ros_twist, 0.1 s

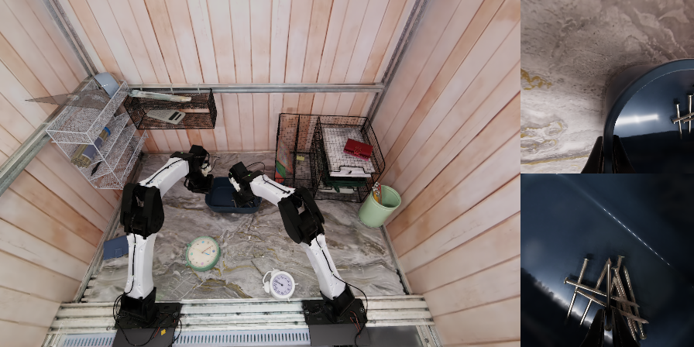R 435 10 25, 30 22 -93, 58 -81 0, 6. L 461 161 55, 12 -19 -98, -6 -98 18, 5. Camera -119 -63 882, 63 -1 -77, -2 -100 -1

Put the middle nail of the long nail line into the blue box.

right_twist: {linear: {x: -0.024, y: -0.015, z: 0.137}, angular: {x: 0.00, y: 0.00, z: 0.00}}
right_gripper: {position: 0.020}
left_twist: {linear: {x: 0.000, y: 0.000, z: 0.000}, angular: {x: 0.00, y: 0.00, z: 0.00}}
left_gripper: {position: 0.000}
